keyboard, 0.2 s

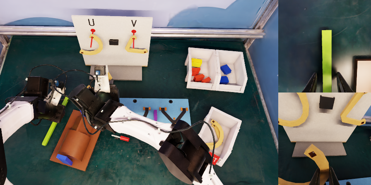R -84 725 436, 14 41 90, 99 -13 -10, 13. L -290 842 364, 10 94 33, 96 0 -27, 35. Camera 859, 3 88 48, 100 -3 0

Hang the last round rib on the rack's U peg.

R> a10 r11 w11 i6 q4 l4 x13
